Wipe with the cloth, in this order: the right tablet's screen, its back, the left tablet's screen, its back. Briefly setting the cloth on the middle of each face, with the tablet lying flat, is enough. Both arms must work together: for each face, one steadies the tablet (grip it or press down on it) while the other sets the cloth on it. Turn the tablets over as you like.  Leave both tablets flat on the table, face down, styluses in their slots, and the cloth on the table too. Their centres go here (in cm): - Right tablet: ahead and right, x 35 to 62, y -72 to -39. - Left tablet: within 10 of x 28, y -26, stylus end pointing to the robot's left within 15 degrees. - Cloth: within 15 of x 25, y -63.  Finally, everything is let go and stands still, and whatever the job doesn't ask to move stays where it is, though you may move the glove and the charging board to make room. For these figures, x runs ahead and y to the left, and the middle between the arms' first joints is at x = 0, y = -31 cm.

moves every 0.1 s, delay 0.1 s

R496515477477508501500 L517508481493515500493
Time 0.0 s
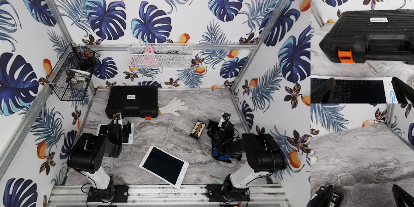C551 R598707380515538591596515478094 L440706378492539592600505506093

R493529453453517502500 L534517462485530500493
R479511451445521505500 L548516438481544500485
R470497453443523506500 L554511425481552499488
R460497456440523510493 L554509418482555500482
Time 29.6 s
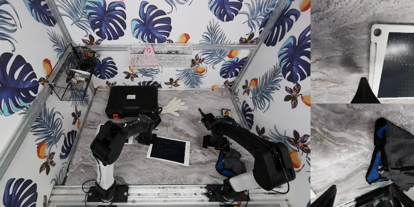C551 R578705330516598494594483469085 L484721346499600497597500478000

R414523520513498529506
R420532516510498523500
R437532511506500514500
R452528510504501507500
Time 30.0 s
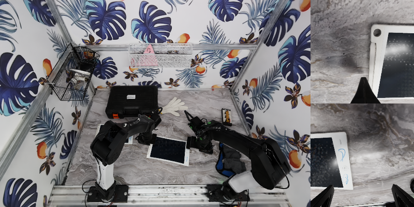C551 R554713332493600501597507475092 L484721346500600498597500478000

R467518509504502504500
R476513507503501502500
R484505507503501502500
R489501507503501502500
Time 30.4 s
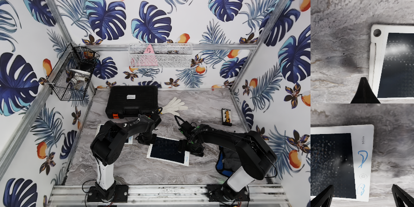C551 R545721331492600500597508476092 L484721346500600498597500478000

R491497508504501502500
R492496508504500502500
R493496507503500502500
R493496507503500502500
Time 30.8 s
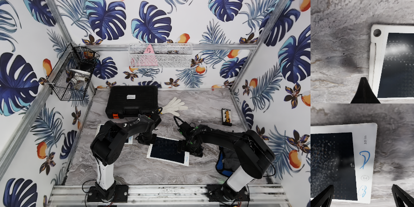C551 R545722331492600500597508475092 L484721346500600498597500478000

R494496507503500502500
R494496506503500502500
R496497505
R498498503
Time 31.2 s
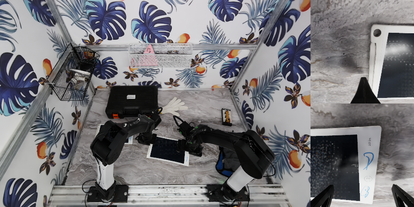C551 R544721332490600502596510476092 L484721346500600498597500478000

R499499502
hold
hold
hold
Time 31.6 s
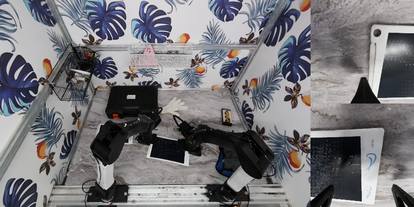C551 R543721333490599503596511476092 L484721346500600498597500478000

hold
R496501502 L497504499
R492502504 L494507498
R491505504500499499500 L493509497
R493509503 L493512496
R497511500 L494512495
R499510500 L494512495499499501500
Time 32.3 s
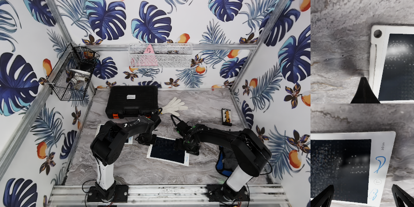C551 R540722334490599503597511477092 L484722346500600499597499478000

R500509500 L492513493497499502500
R502510499 L491514491496499503500
R503510496498500499500 L493512491496500502500
R504511494497500498500 L495511491496500501500
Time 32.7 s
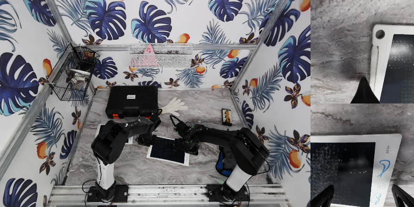C551 R539723335489599504597512477092 L483724345500600498597500478000

R506513492496500498500 L499511491496500499500
R506514490495500498500 L503510492496500498500
R506512490496500498500 L509510491496500497500
R506510491496500498500 L515509490496500496500
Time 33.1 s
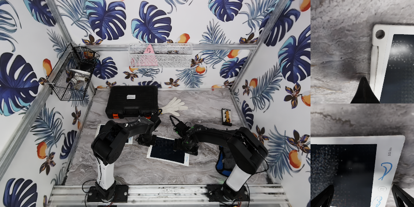C551 R539724335489599504597511477092 L483724345500600498597500478000

R506509491496500498500 L521508490496501495500
R506509491496500498500 L524508490497501494500
R506509491496500498500 L524507491497500494500
R504508492496500499500 L526506491497500493500
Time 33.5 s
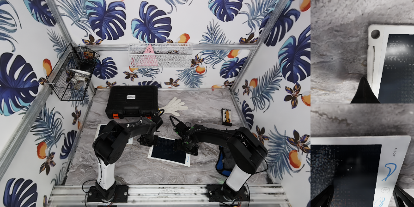C551 R540725335491599503597510476092 L486724345501600498597499477000

R503508493497500500500 L524509490496501493500
R502508493497500500500 L520511488495501494500
R492505499499499505500 L518514487494501494500
R483503504501499509500 L516516485493501494500
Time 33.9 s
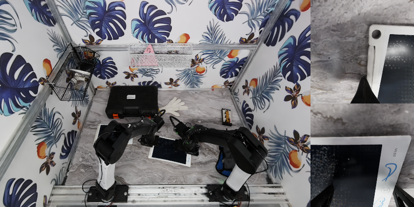C551 R541725335492600503597509476092 L487724345500600499598500478000

R476500507502498511500 L507518484493501498500
R471498509503498514500 L500519483493501501500
R467497512504498515500 L495520483492500503500
R466496512504498516500 L493521483492500504500
R462495514505498517500 L493521483492500504500
R460494515506497519500 L494520482492500504500
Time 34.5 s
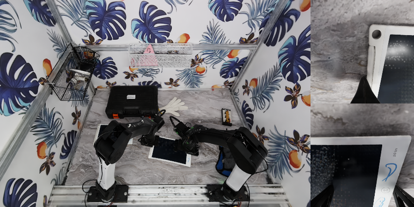C551 R541725335492600503597509476093 L487724345500600498598500478000

R457493517506497520500 L494520482492500504500
R455492518507497521500 L494521483493500504500
R452490519507497522500 L494520483493500503500
R450489520508496523500 L494520483493500503500
R449489521508496523500 L494521483492500503500
R449489521508496523500 L494521482492500503500
R449489521508496523500 L494520483492500503500
R449489521508496523500 L494521483492500503500
R449489521508496523500 L494521483492500503500
R449489521508496523500 L494520483493500503500
R449489521508496523500 L494520483493500503500
R449489521508496523500 L494521482492500503500
R449489520508496523500 L494521483492500503500
R450484521508496524500 L493521482492500503500
R450479520508496524500 L494520483493500503500
R448471521509495527500 L494521483492500503500
R445464522510495530500 L493521483492500503500
R445451522512493539500 L494520483493500503500
R447439523514492546500 L495520482492500502500
R453434521516491550500 L497521482492500501500
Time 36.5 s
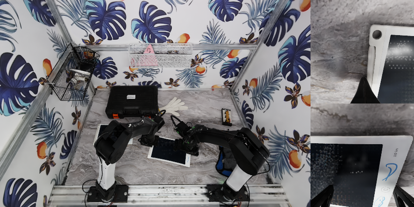C551 R539723334485599503596516476093 L486724345497600499598503478000

R456434519518490551500 L497521482492500501500
R461438516517489550500 L498521482492500501500
R465439513517488548500 L497521483492500501500
R471440510516488546500 L497521483492500501500
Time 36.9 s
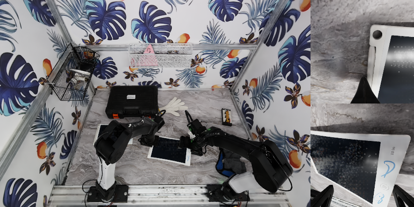C551 R539714334457590508587544476093 L486724345497600499598503478000

R477442506516489544500 L497521483492500501500
R483446506517490542492 L497521484492500501500
R490450505517492539492 L497521484492500501500
R494461506516494534480 L497521484492500501500
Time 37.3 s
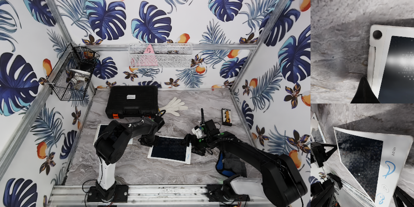C551 R538706335431571514568570480088 L486724345497600499598503478000

R496471505515495531484 L497521484492500501500
R493481505514496526474 L497521484492500501500
R491485505513497523482 L497521484492500501500
R492487506512497519473 L497521484492500501500
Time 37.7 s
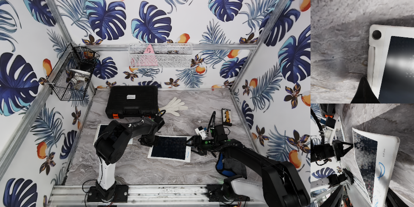C551 R539704335416551519549586484058 L486724345497600499598503478000

R495491506511497517482 L497521484492500501500
R499495505509498514473 L497521484492500501500
R502497503509498513482 L497521484492500501500
R503500502506499510473 L497521484492500501500
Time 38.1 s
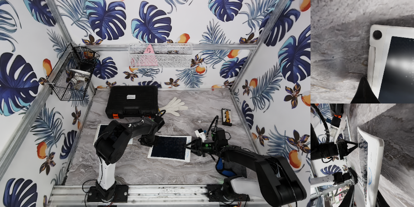C551 R538706334411541520539591486028 L486724345497600499598503478000

R504504500504499507481 L497521484492500501500
R502499501504499505494 L497521484492500501500
R503504498 L497521484492500501500
R502502498 L497521484492500501500
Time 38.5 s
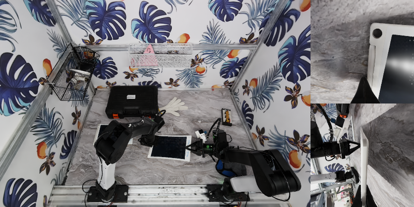C551 R539708335408533521532594490005 L486724345497600499598503478000

R502502498 L497521484492500501500
R502502499 L497521484492500501500
R502502499 L497521484492500501500
R502501499 L497521484492500501500
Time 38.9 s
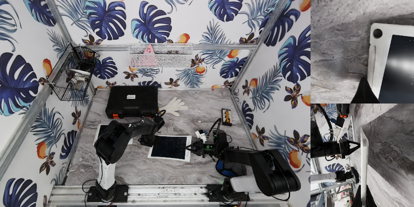C551 R539708335408533521531594491005 L486724345497600499598503478000

L497521484492500501500
L497521484492500501500
L497520484492500501500
L497521484492500501500
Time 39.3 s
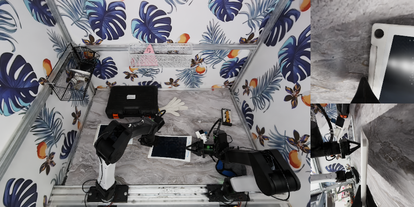C551 R539708334408532521531595490005 L486724345497600499598503478000

L498519485492500500500
L498518486493500500500
L499515488494500500500
L499513490495500499500
L500510492495500499500
L500508493496500499500
L498505495497501498500
L497502496497501498500
R501479506503503506496 L487494497497502498500
R502458513507505512496 L479487498497503498500
R508432525525513515496 L465478503497504497500
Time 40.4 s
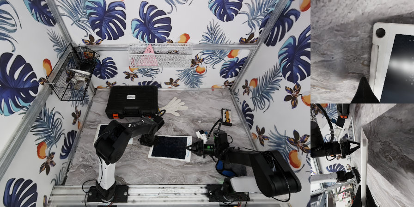C551 R539707334408532522530595489005 L486724345497600498597502477000

R511410536543518515496 L453470505498504497500
R513414543562522501496 L448471508499503493500
R515423548572526487496 L447476508499503490500
R515438545572529472496 L447484509501503487500
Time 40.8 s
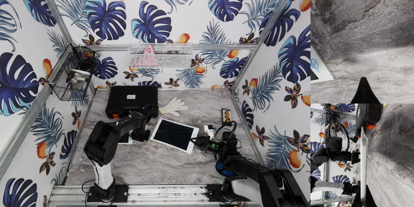C551 R544692344414517549524596510005 L472716351503600499597497478000

R514448539570530462496 L449486511503502484500
R515450535567530454496 L450487514508502483500
R518451533564532450496 L452486520513501482500
R521453529557534445496 L452488521518500485500
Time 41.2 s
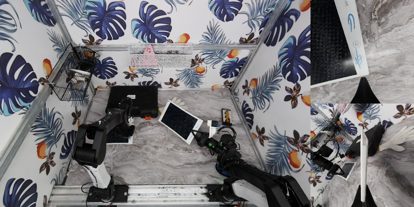C551 R547685354434512574563563546005 L453713356516599501597484483000

R522450525553535443496 L452489523521500487500
R524452520545536441496 L451490522523500491500
R526452517540537441496 L449490524525499494500
R525456513532537441496 L448490525526498497500
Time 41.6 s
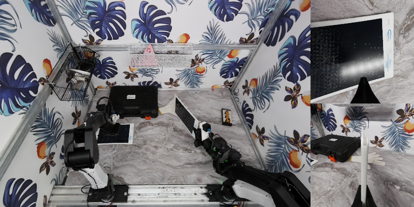C551 R552684358461514591592494540005 L434712362526595518596476487000

R524458511525537441496 L447489527527498500500
R524462509517535442496 L446488528528497505500
R523468507510535443496 L444488528528496508500
R522482505500532445496 L443489527527495511500
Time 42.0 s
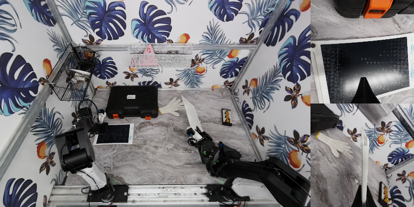C551 R557684359497515599569429513005 L415712368522589540597480490000

R519495504492530447496 L441489528527494514500
R518509505484524458496 L448499525523494514500
R517523506479520468496 L455510520519494514500
R511530508480513485497 L469519511511495510500
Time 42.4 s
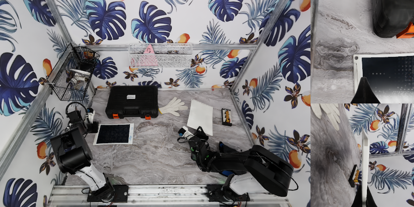C551 R562688360531521593524404513005 L399712374508580559600493496000

R506535510482509497497 L478520503506496507500
R502526510489505504496 L484510502505497505500
R494515511495502508496 L488502502505498504500
R490503511501501509496 L491499501504499504500
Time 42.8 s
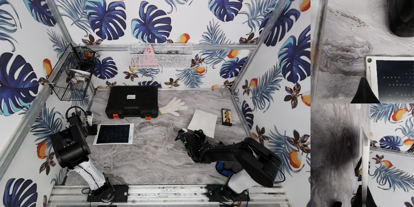C551 R566700362543536583513407534005 L394718375503578562600497499000

R488497512504501508496 L494499500503499503500
R489496511504500507496 L495500499502499502500
R490496509503499506496 L495501498
R490495509503499505496 L496500498
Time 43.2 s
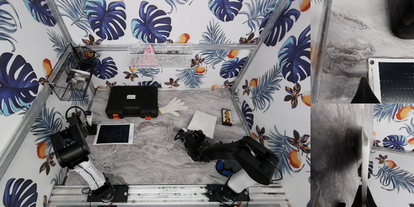C551 R566702362543538582516407534005 L393718376501577564600499500000

R490495509503499505496 L497500499
R490495509503499505496
R490495509503499505496
R490495508503499505496
